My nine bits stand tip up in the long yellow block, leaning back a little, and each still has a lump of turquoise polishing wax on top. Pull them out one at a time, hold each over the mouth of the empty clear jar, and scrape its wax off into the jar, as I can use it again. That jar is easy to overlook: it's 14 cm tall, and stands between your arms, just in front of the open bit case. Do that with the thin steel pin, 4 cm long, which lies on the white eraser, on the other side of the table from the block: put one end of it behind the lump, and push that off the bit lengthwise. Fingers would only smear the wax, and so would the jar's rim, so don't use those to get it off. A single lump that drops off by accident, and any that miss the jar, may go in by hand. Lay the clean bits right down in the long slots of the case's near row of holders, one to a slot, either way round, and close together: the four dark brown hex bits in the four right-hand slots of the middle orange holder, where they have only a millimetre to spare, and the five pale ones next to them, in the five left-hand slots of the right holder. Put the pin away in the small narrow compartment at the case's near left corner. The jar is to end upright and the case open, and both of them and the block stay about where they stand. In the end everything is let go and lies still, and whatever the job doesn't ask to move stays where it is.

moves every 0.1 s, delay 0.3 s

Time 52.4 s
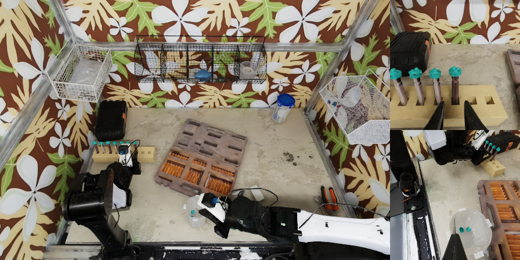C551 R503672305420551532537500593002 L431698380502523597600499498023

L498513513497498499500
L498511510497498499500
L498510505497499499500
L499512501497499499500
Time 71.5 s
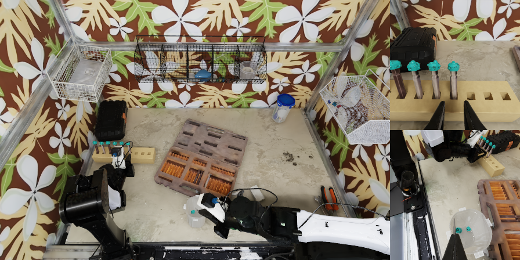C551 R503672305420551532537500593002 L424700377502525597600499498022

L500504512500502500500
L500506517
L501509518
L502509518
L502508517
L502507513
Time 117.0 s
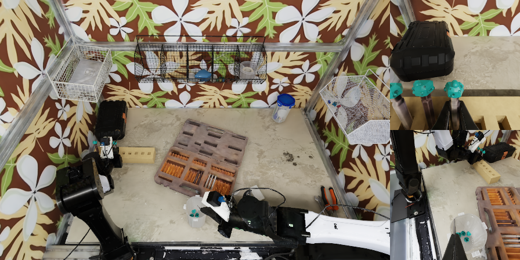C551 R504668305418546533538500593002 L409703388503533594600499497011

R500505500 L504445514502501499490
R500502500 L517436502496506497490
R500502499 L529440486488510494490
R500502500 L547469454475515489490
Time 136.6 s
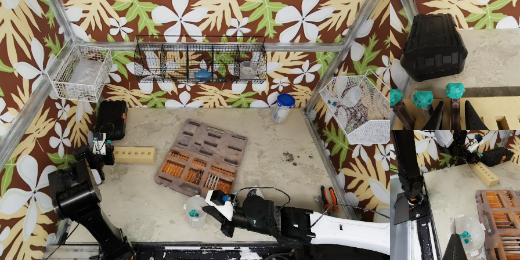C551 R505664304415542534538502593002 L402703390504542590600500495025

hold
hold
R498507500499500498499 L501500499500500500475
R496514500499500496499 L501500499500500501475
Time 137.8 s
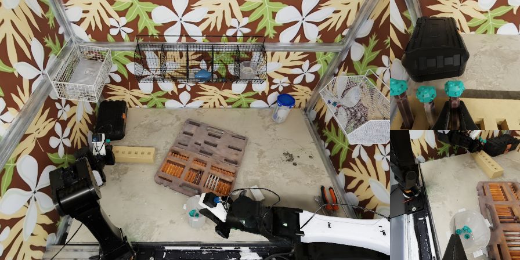C551 R503671305419550532538500593002 L401702390503537593600496498011

R498504500 L539440478490513494490
R499504500 L556466452478518489490
R499503500 L567492433469521485490
R499502500 L572504425464523484490
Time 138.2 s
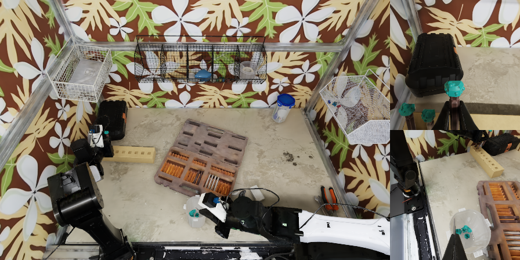C551 R503672305420550532538500593002 L404687393506534594600495495011

L572504423464523484490
L573500421464523484490
L572496420466523483490
L571493419466522483490
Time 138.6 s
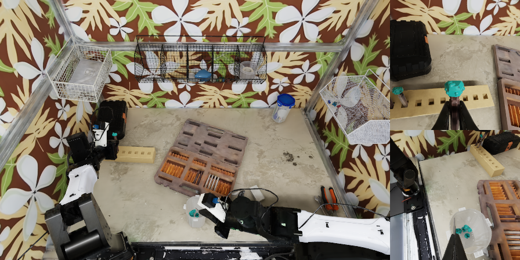C551 R503672305420551532538500593002 L421678377526554580597482481011

L570492419467522483490
L570489420467522483490
L569487422468521483490
L567484423468519482490
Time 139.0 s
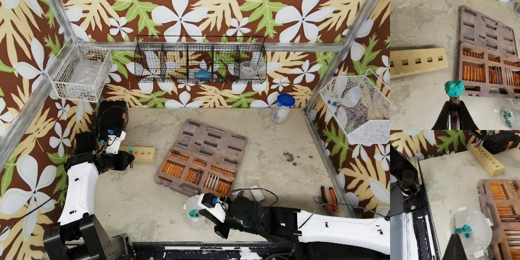C551 R503673305420551532538500593002 L441678357548572551588462471011

L566483425468517482490
L564481428468515482490
L562483433470512484490
L559487436470510486490
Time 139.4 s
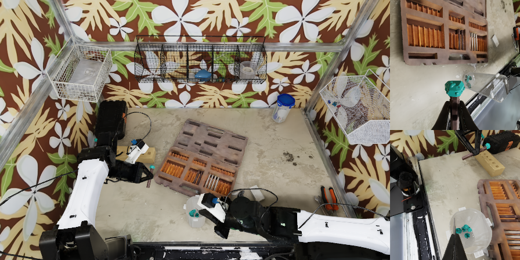C551 R503673305420551532538500593002 L463677335565575513574442467011

L553493444476505488490
L548497455482501490490
L539498467489498492490
L533498475493498493490
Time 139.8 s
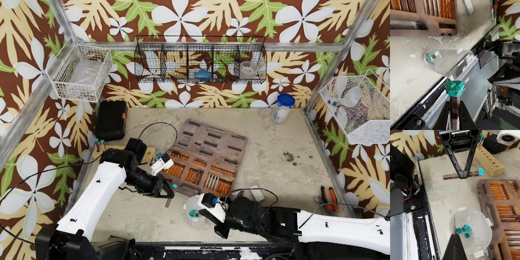C551 R503673305420551532538500593002 L483675316571567480562427472011

L524498483495498495490
L516498487496498496490
R499505500500500498499 L508497494497498496490
R497511501499500497499 L503498496498498497490
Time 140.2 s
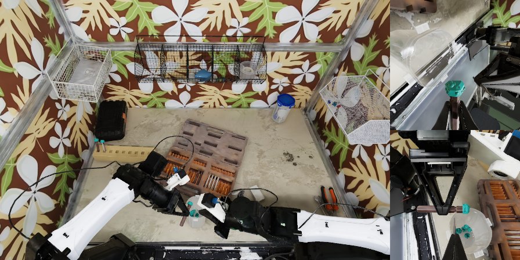C551 R503673305420551532538500593002 L494676303572562471558422476011

R497514501499500496499 L501498497498499498490
R497513501499500496499 L500498496
R498506501 L499498496
R499502500 L499498496
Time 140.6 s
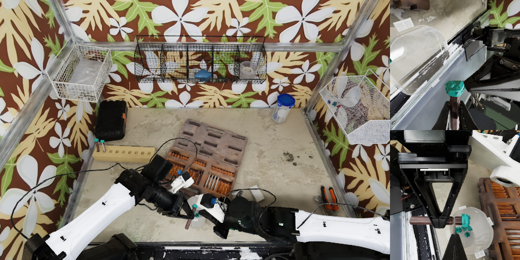C551 R503675305422553532538500593002 L497676302574561471557421479011

L500499495
L500499496
L500498497
L501498498
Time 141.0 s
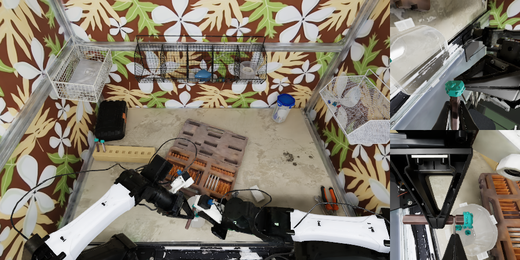C551 R502678305423556531537500593002 L497676301574561471557420479011

L501499498
L500499499
hold
hold
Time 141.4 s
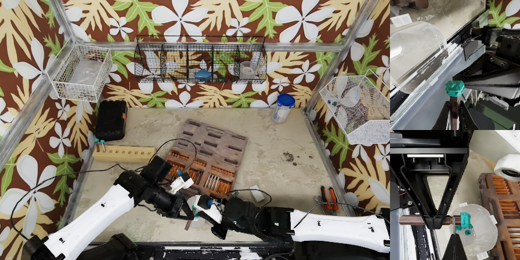C551 R502678305423556531537500593002 L497676301575559470556420480011

hold
R500499500
R500500500
R501500504500502500499
R502500508
R504501512500504500499
R506501515500505500499
R507501518500506499499
R508501519500507499499
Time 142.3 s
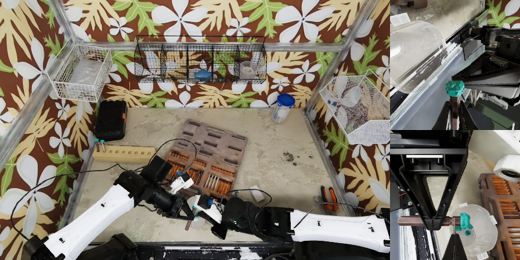C551 R502678305423556532538500593002 L497676301575559470556419480011

R508501521501508499499
R508501520501507499499
R505501513501505499499
R504501508501503499499
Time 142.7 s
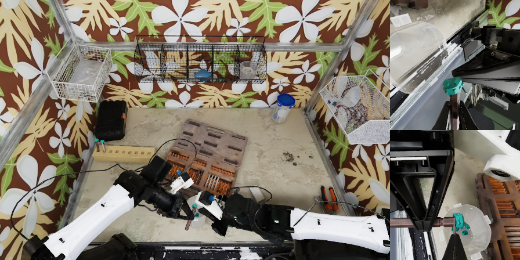C551 R503678309424556534541501591002 L497676301575559470556420480011

R504494505501502501499 L498500509501501500490
R505488505502502503499 L497500517502502500490
R504484500502501505499 L495498541500501502490
R503481494503499505499 L494494560500499503490
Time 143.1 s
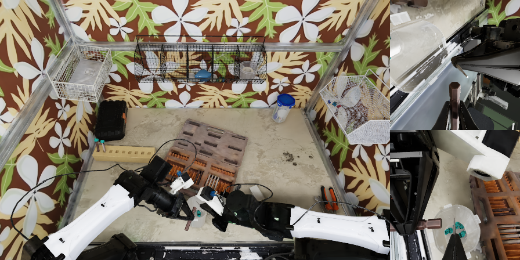C551 R504678311425556536544500590002 L497676300575559469556419480011

R499487487502497503499 L492495575507499514490
R496495482501495501499 L489500575515501525490
R495499484501495500499 L489502566519501534490
R497500489501496500499 L487505558520499540490
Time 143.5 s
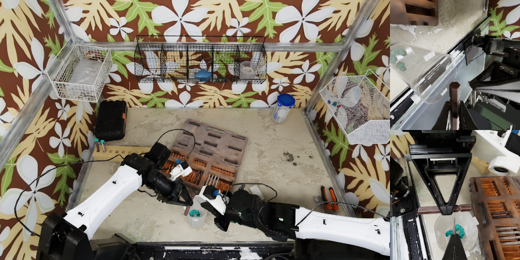C551 R505673310423552537543501590002 L496676315573561471559421483011

R499500495 L487510552519497543490
R500500498 L486512554520494544490
L489526556520493542490
L491536557520492541490
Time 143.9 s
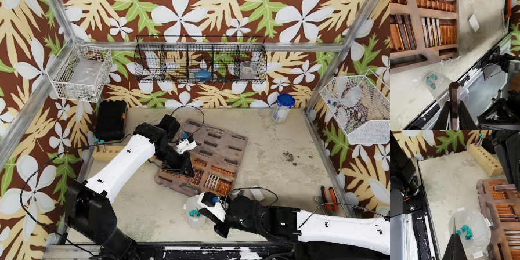C551 R503673305420551532538501592002 L498672337555582484575443467011

L495555548517493532490
L499566542515493523490
L497566531511494514490
L497563523508495510490
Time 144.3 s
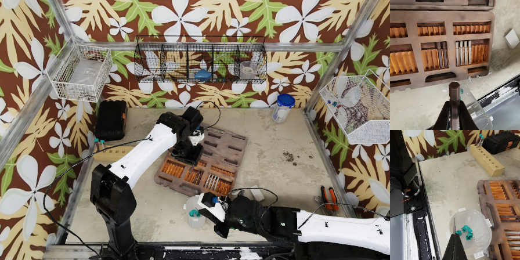C551 R503672305420551532538501593002 L500679351523597501589479460011

L497552518507496507490
L498544515506496505490
L497532513505496504490
L497525511504497505490
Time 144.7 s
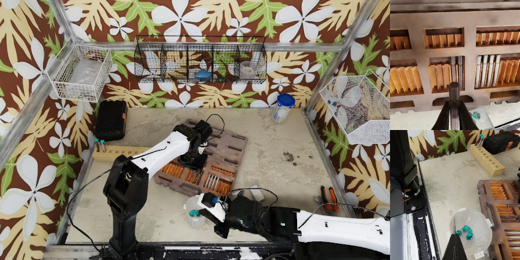C551 R503673305420551532538501593002 L500699356510599505591493460011

L496517509503497505490
L494513507503497505490
L493511505502497505490
L492511504502497506490
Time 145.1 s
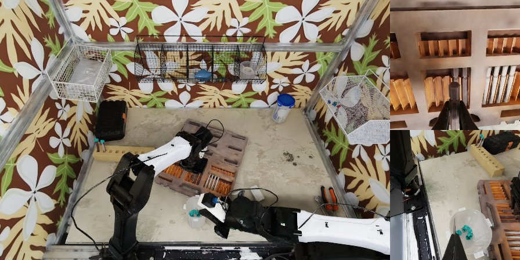C551 R503673305420551532538500593002 L500706357510599507592493461011

L492510504502497506490
L492510504502497506490
L493509503501497505490
L495507502501498504490
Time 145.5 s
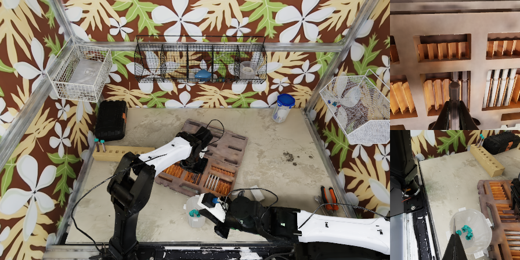C551 R503673305420551532537500593002 L501707358510599508592494461011

L497503501
hold
hold
hold
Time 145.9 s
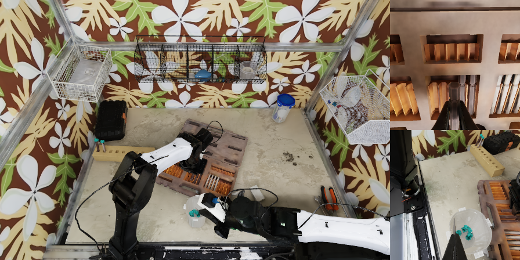C551 R503673305420551532537500593002 L499709359506599510593498463011

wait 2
L502503502
L503506504501500498490
L503510504
L502513503
L500512501500500500490
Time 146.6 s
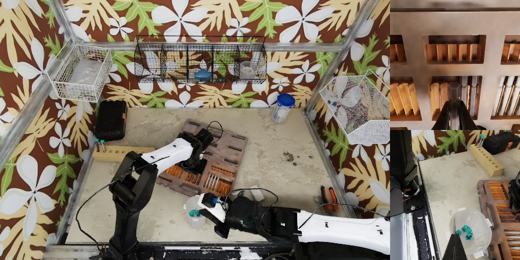C551 R503673305420551532538500593002 L499710359505599510593499463011

L499510500
L499506500
L500503502
L500502500
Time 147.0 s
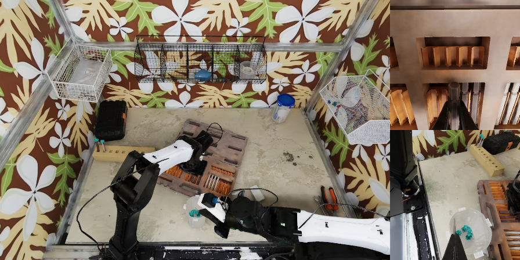C551 R503673305420551532538500593002 L499713359506599511593499463011

L499502499
L498502497
L498502496
L497502494
L496502492
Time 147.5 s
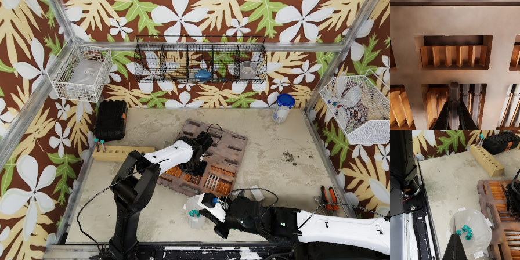C551 R503673305420551532538500593002 L499714359505599511593499463011

L496502493
L497502493
L497501494
L496501493
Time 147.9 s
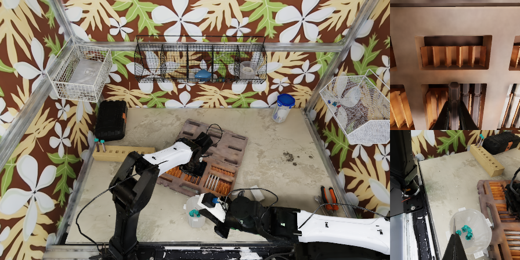C551 R503673305420551532538500593002 L499714359506599513593499463011

L496501493497500501490
L496502493497500501490
L497501494
L497501494
L497501494
L497501494
L497501495
L497501495
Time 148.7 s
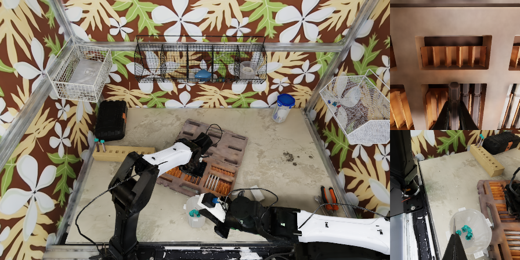C551 R503673305420551532538500593002 L499714359507599514593499463011

L497501496
L497501496
L497501496
L497501496
L497501496
L498501497
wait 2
L500500499500500500514
L499500499500500500506
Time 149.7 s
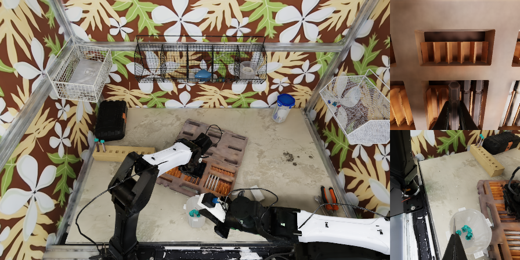C551 R503673305420551532538500593002 L498714358506599512593499463011

hold
L504499503
L503499504
L503499504
L502499504
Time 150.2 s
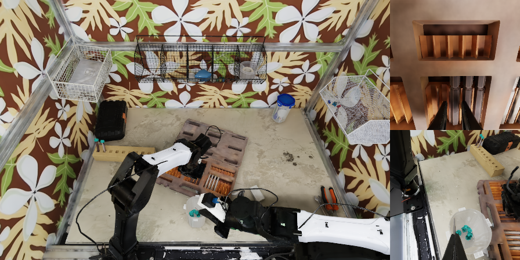C551 R503673305420551532538500593002 L497715357505599510593499464017

L503499504
L503499504
L501489501500501500500
L499479499
L495459503502500500500
L492439510507500498500
L475437528521499492500
L455445539533498489500
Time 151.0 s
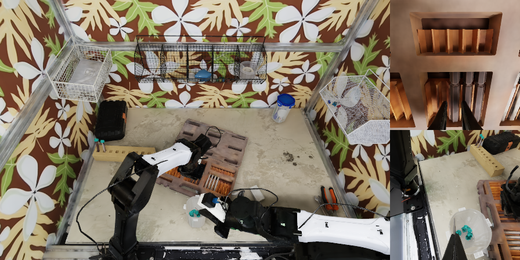C551 R503673305420551532538500593002 L496714355503600507593500463016

L429465541537496490500
L422479544539495492500
L426482548542497492500
L430478551544499492500
